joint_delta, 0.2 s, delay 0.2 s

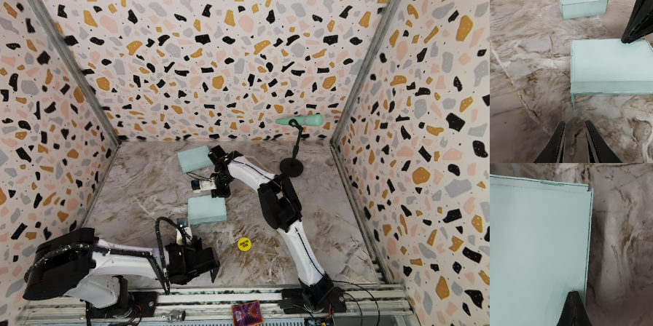R joints 36 135 115 -57 -20 -65, 378 39 56, -2 39 -92, 97 21 7, 0. L joints -74 87 37 -30 -57 -77, 199 117 70, 83 14 -53, 16 -99 0, 19. Camera -142 -67 858, 66 -3 -75, -2 -100 1

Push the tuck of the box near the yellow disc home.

R500500496489496501500 L478647660461500474509
